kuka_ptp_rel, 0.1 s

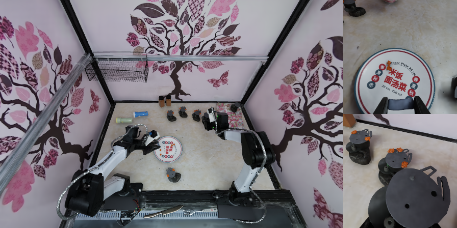R joints 10 107 54 18 -12 -7, 471 -187 91, 75 34 -56, 41 -91 -1, 55. L joints -11 63 29 -17 48 38, 233 142 135, 31 -79 -53, -92 -39 5, 29. Camera -145 37 903, 63 4 -78, 7 -100 1

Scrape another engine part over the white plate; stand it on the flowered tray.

R: PTP_REL {A1 -1.20, A2 3.14, A3 4.73, A4 -1.50, A5 2.71, A6 1.84}
R: GRIP(14.2)
L: GRIP(0.0)
